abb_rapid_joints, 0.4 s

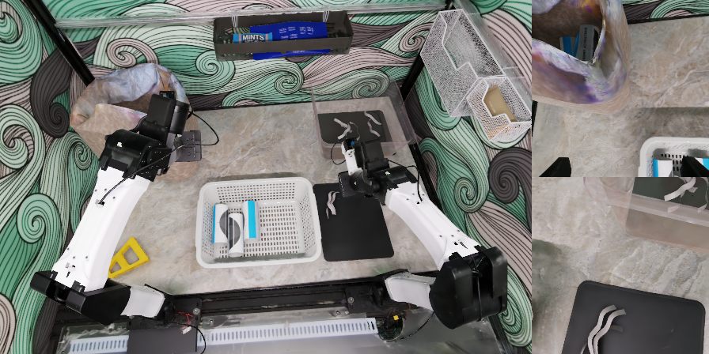R joints 12 75 54 -40 2 1, 313 -242 142, 49 7 -87, 18 -98 2, 35. L joints -25 86 103 -71 -22 -17, 346 211 337, 66 11 -75, 2 -99 -12, 77. Camera -88 15 919, 49 -2 -87, -7 -100 -2
T_ROB_R: MoveAbsJ [11.9,75.4,54.2,-40.2,1.5,1.1], vmax, fine, tool0;
T_ROB_R: g_MoveTo 34.7;
T_ROB_L: MoveAbsJ [-25.1,86.0,103.2,-71.1,-22.0,-16.8], vmax, fine, tool0;
T_ROB_L: g_MoveTo 77.3;

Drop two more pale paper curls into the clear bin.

T_ROB_R: MoveAbsJ [18.9,69.2,38.6,-31.5,3.7,7.3], vmax, fine, tool0;
T_ROB_R: g_MoveTo 33.9;
T_ROB_L: MoveAbsJ [-42.5,85.3,88.5,-79.8,-23.8,-39.9], vmax, fine, tool0;
T_ROB_L: g_MoveTo 77.9;
